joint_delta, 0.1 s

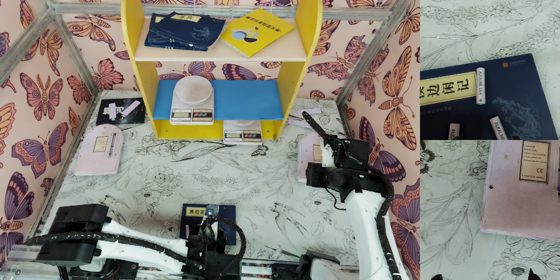R joints -11 61 50 -47 -6 -7, 272 -334 158, 55 1 -84, -2 -100 -2, 60. L joints -92 99 58 -40 -46 -79, 111 -16 75, 71 -13 -69, -16 -99 3, 37. Camera -98 -27 848, 57 4 -82, 6 -100 -1

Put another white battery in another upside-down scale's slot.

R501479512536492495501 L499506499484485501499
